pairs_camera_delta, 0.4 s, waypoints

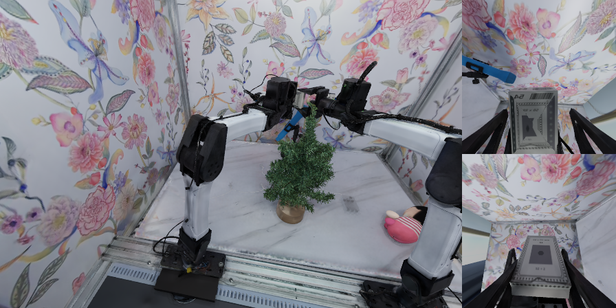R 261 -211 727, -64 -43 64, 1 82 57, 64. L 230 -226 738, 51 -50 70, -3 -82 -57, 93. Camera 653, 0 -80 -59

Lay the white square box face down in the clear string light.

R: grip=-41 | L: position x=+2 y=+3 z=+5 rotation rx=-1.0 ry=+0.0 rz=+0.5 grip=-40
